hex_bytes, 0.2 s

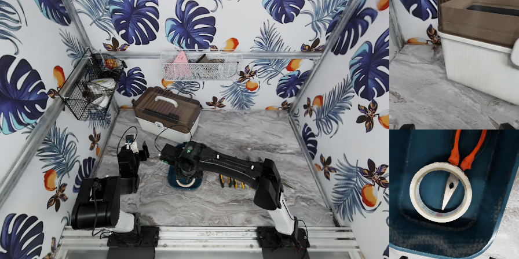R -20 740 356, -1 96 28, 100 -1 8, 60. L -275 749 514, -9 23 97, 100 0 9, 63. Camera 882, 0 78 63, 100 -1 0

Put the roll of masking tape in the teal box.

done
